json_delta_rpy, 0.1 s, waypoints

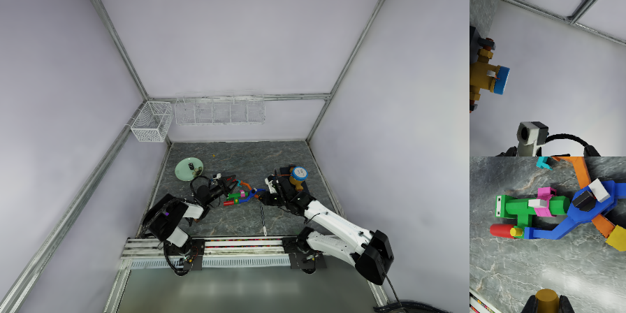R 202 -100 131, 35 56 -75, 13 -83 -55, 15. L 287 40 187, 55 -83 9, 23 26 94, 42. Camera -108 38 889, 62 0 -78, -2 -100 -1

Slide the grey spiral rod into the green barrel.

{"right": {"position": {"x": 66.0, "y": -23.1, "z": 40.0}, "rotation": {"roll": 25.4, "pitch": -4.1, "yaw": -19.4}, "grip": 0.00}, "left": {"position": {"x": 10.2, "y": -5.4, "z": 15.8}, "rotation": {"roll": -2.4, "pitch": -2.2, "yaw": 1.8}, "grip": 0.45}}
